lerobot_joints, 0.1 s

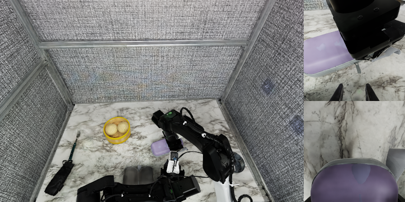R joints 33 120 103 -79 13 108, 338 -126 97, 5 -24 -97, -96 -27 2, 83. L joints -78 113 74 -18 -58 -52, 231 -94 117, 89 -11 -44, -12 -99 -1, 30. Camera -64 19 864, 69 -4 -72, -5 -100 1
{"right_j1.pos": 33.0, "right_j2.pos": 119.7, "right_j3.pos": 103.2, "right_j4.pos": -78.5, "right_j5.pos": 12.9, "right_j6.pos": 108.3, "right_grip.pos": 90, "left_j1.pos": -77.8, "left_j2.pos": 112.7, "left_j3.pos": 74.0, "left_j4.pos": -17.8, "left_j5.pos": -58.2, "left_j6.pos": -51.7, "left_grip.pos": 32}

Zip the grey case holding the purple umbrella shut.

{"right_j1.pos": 33.0, "right_j2.pos": 119.9, "right_j3.pos": 103.1, "right_j4.pos": -78.2, "right_j5.pos": 12.8, "right_j6.pos": 108.2, "right_grip.pos": 45, "left_j1.pos": -77.8, "left_j2.pos": 112.7, "left_j3.pos": 74.1, "left_j4.pos": -17.8, "left_j5.pos": -58.3, "left_j6.pos": -51.7, "left_grip.pos": 33}
